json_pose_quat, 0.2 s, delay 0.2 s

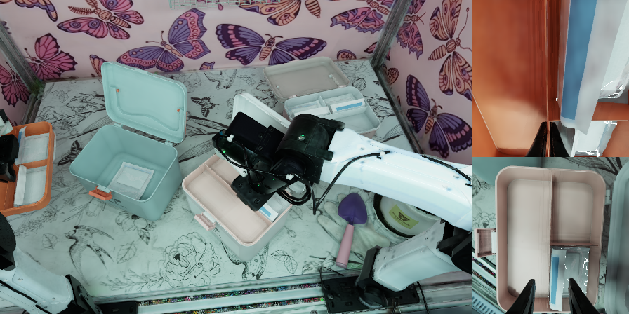R 186 -55 191, 30 21 -93, 66 -75 4, 32. L 260 429 196, -1 0 -100, 14 -99 0, 2. Camera -128 5 782, 55 -6 -83, -10 -99 0
{"right": {"position": [0.186, -0.055, 0.191], "rotation": [0.045, -0.919, -0.348, -0.180], "gripper": 0.032}, "left": {"position": [0.260, 0.429, 0.196], "rotation": [0.001, -0.998, -0.070, 0.007], "gripper": 0.002}}

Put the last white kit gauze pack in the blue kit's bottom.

{"right": {"position": [0.179, -0.072, 0.203], "rotation": [0.070, -0.919, -0.336, -0.194]}, "left": {"position": [0.261, 0.429, 0.196], "rotation": [0.002, -0.997, -0.071, 0.006], "gripper": 0.000}}
